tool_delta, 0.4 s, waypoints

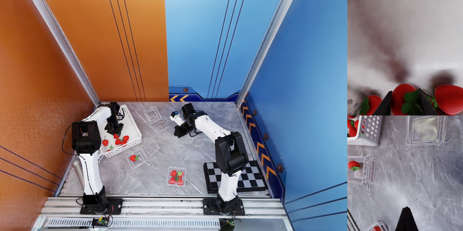R 6 762 496, -54 83 13, 70 36 62, 0. L -393 850 552, -9 99 -6, 99 8 -13, 35. Camera 892, -1 76 65, 100 1 0

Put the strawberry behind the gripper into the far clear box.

R500500500500500500501 L476515408500500499496
